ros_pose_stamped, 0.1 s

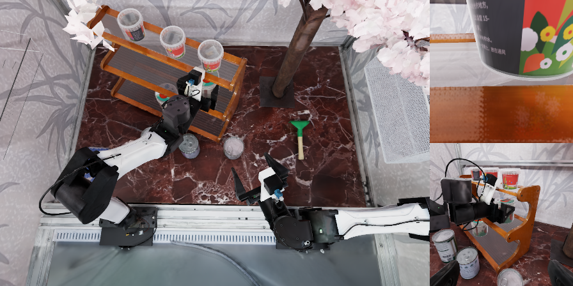R 139 -94 278, 90 42 -6, 42 -91 1, 92. L 427 34 220, 91 -40 -11, -41 -91 -2, 84. Camera 20 -3 855, 29 1 -96, 1 -100 0
right_pose: {position: {x: 0.1391, y: -0.0938, z: 0.2781}, orientation: {x: -0.709, y: -0.161, z: -0.670, w: 0.145}}
right_gripper: {position: 0.0925}
left_pose: {position: {x: 0.4269, y: 0.0336, z: 0.2195}, orientation: {x: 0.727, y: -0.160, z: 0.654, w: 0.133}}
left_gripper: {position: 0.0841}

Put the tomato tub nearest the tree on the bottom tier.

right_pose: {position: {x: 0.1391, y: -0.0938, z: 0.2780}, orientation: {x: -0.710, y: -0.161, z: -0.671, w: 0.145}}
right_gripper: {position: 0.0930}
left_pose: {position: {x: 0.4251, y: 0.0345, z: 0.2370}, orientation: {x: 0.717, y: -0.155, z: 0.665, w: 0.138}}
left_gripper: {position: 0.0430}
